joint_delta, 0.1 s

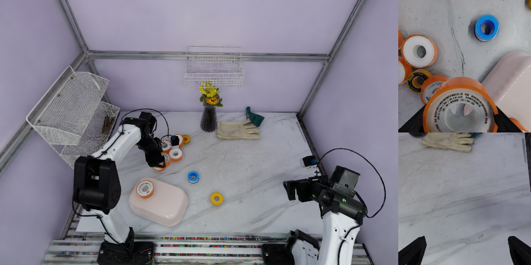R joints -31 39 43 -55 -27 -31, 208 -333 191, 69 12 -71, 17 -99 0, 95. L joints -8 101 84 -66 17 62, 339 203 135, 5 -31 -95, -95 -30 5, 67. Camera -139 36 880, 65 0 -76, 1 -100 0

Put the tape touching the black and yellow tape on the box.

R500500500500500500501 L444333318576482390489
